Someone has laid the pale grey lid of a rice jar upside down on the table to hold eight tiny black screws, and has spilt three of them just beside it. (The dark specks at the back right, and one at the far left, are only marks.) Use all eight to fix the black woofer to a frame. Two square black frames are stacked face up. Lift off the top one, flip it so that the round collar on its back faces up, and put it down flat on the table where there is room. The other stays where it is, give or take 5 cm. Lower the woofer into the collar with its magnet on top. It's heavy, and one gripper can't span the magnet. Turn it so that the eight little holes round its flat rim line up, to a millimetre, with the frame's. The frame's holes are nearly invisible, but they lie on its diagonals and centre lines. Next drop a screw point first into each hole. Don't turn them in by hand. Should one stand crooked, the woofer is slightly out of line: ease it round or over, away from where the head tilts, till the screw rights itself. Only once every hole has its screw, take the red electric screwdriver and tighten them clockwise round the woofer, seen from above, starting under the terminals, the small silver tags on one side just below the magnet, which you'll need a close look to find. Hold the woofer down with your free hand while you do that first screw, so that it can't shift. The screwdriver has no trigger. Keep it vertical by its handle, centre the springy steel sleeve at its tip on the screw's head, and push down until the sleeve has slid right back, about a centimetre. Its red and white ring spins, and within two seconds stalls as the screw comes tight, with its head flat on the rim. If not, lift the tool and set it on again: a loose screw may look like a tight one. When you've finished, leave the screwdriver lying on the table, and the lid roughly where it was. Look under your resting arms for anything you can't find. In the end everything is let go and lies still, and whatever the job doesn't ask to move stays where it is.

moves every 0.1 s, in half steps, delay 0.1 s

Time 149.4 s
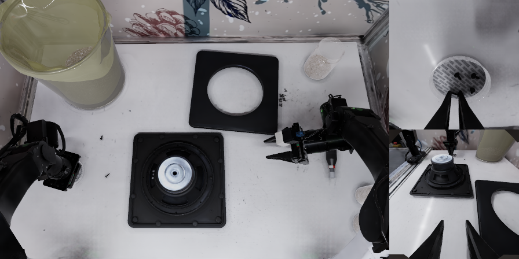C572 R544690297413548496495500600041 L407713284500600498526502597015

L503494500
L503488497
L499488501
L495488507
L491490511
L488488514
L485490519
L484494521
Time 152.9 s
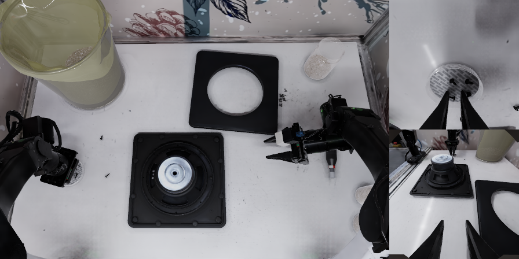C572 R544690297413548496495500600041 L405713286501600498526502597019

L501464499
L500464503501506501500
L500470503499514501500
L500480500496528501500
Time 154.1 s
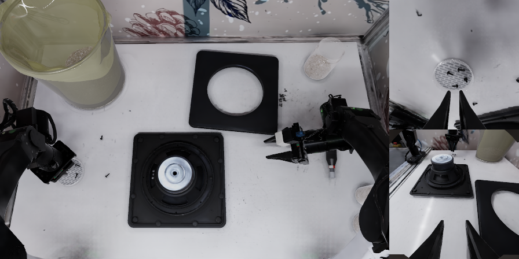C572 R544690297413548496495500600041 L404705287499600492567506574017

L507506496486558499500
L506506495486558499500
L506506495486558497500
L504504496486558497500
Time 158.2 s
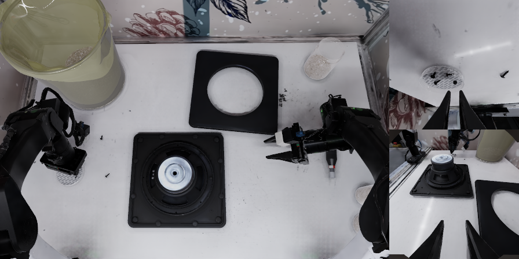C572 R544690297413548496495500600041 L407707285492595471596500474017

L501494504506498500500
L501498504
hold
hold
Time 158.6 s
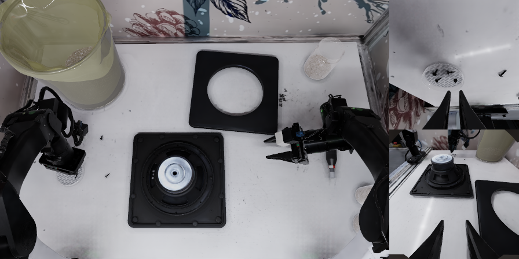C572 R544690297413548496495500600041 L407706286492596474597501475017

hold
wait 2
L501502501504484502508
L501502504507470505508
L500502506510456507505
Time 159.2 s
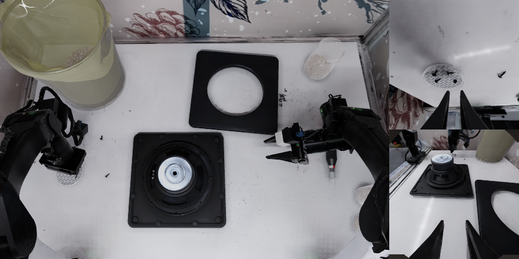C572 R544690297413548496495500600041 L408706286493596474598502480024

L498500504511450509500
L497500503511446509500
L497500503512446508500
L496502504512444508500
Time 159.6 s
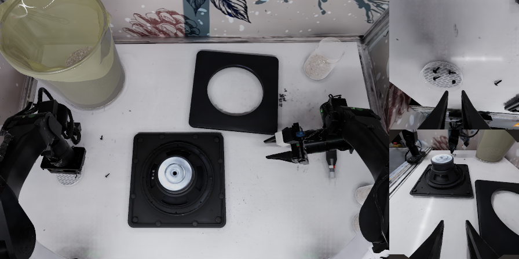C572 R544690297413548496495500600041 L408706286494597477600506500024

L493502504514442509500
L493502504512442508500
L494502505512442508500
L493502507512442508500
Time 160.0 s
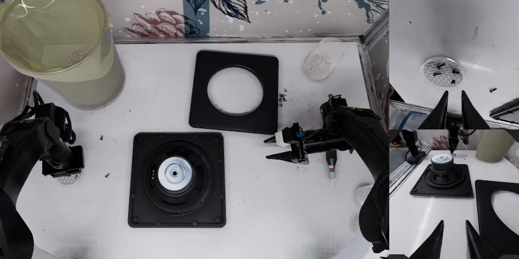C572 R544690297413548496495500600041 L409707285496598481596509527024

L491502505512442508500
L491502505511442506500
L491500505511442506500
L491502505511442506500
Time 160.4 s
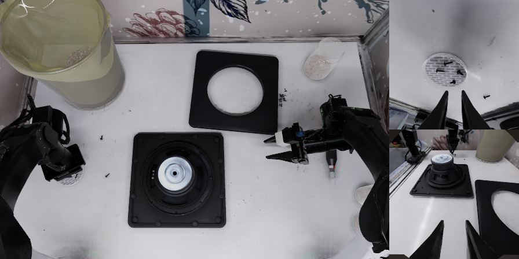C572 R544690297413548496495500600041 L409707285497599486583510555024

L493502504513442505500
L491502505513440505500
L490500507511440503500
L490500507511440503500
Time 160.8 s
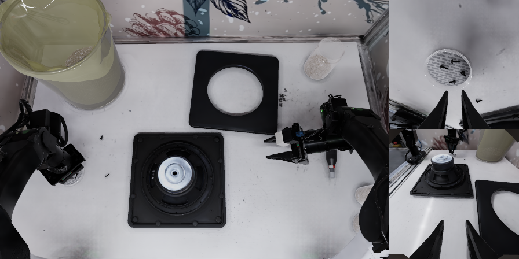C572 R544690297413548496495500600041 L409707285499600491565508576024

L491502505511442503500
L491502502510442502500
L490502504510442502500
L488504505510450502500
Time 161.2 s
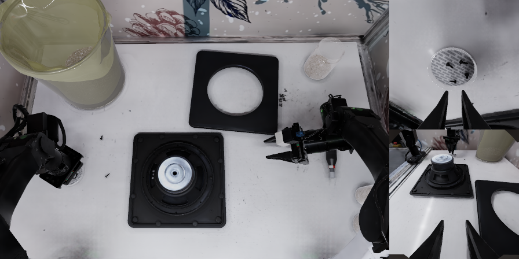C572 R544690297413548496495500600041 L409707285501600494545505589024

L490506504507458502500
L491508502504472502500
L493510501504482502500
L492508500503490503500
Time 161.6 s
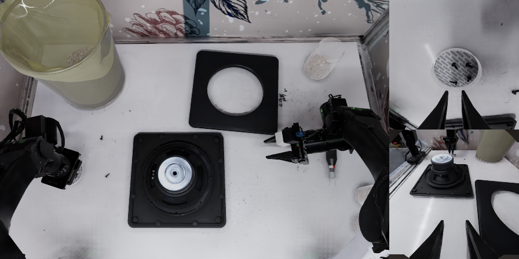C572 R544690297413548496495500600041 L409708284501600497528502596024

L490506501501494501500
L490502504
L490500504
L490500504
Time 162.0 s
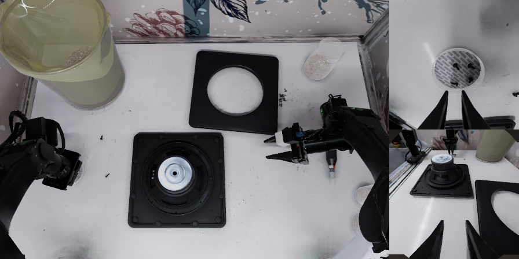C572 R544690297413548496495500600041 L409709284502600498526501597024

L490500504
L491500502
L494500503
L496500504
L497500503
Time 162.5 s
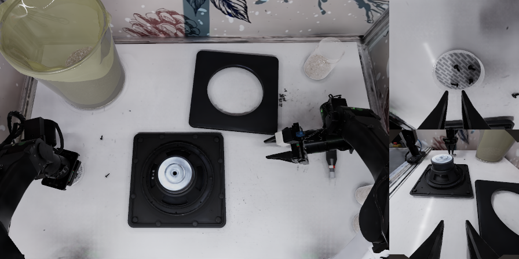C572 R544690297413548496495500600041 L408709284501600498525501597024

L497500503
L497500503
L497500503
L497500503
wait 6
L500506500
L500510500
